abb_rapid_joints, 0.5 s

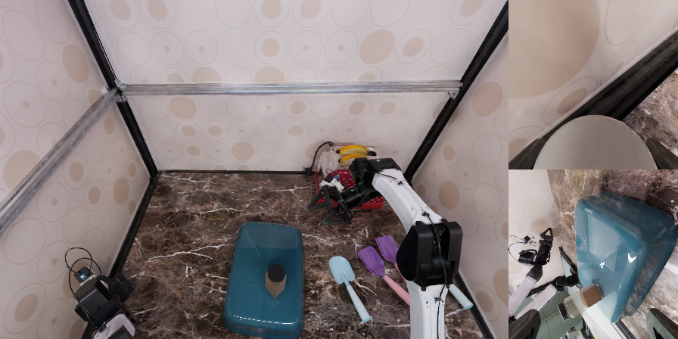R joints 13 131 124 -89 -56 0, 406 -110 183, -16 81 -56, -1 -57 -82, 88. L joints 50 68 14 19 0 0, 204 542 62, 53 62 -58, 76 -65 0, 81. Camera -50 65 847, 70 4 -72, 3 -100 -2
T_ROB_R: MoveAbsJ [12.8,130.8,124.0,-88.8,-55.6,-0.1], vmax, fine, tool0;
T_ROB_R: g_MoveTo 87.6;
T_ROB_L: MoveAbsJ [50.1,68.5,14.5,19.2,0.0,-0.2], vmax, fine, tool0;
T_ROB_L: g_MoveTo 81.4;

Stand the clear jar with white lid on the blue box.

T_ROB_R: g_MoveTo 88.2;
T_ROB_L: MoveAbsJ [50.1,69.5,15.5,19.7,-0.1,0.0], vmax, fine, tool0;
T_ROB_L: g_MoveTo 82.3;
